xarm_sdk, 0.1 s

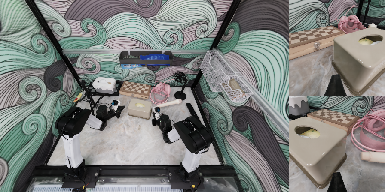R 380 -136 69, 87 37 -33, 39 -92 -1, 0. L 442 106 71, 68 -70 -20, -72 -70 -1, 0. Camera -58 -63 799, 65 0 -76, 0 -100 0
right.set_servo_cartesian([380.4, -136.0, 69.3, -179.0, -70.7, 22.1])
right.set_gripper_position(0)
left.set_servo_cartesian([441.7, 106.0, 71.2, -177.6, -78.3, -48.1])
left.set_gripper_position(0)

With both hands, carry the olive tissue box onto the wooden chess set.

right.set_servo_cartesian([381.3, -134.8, 74.2, -179.6, -72.2, 22.0])
left.set_servo_cartesian([441.7, 106.0, 71.4, -177.5, -78.3, -48.2])
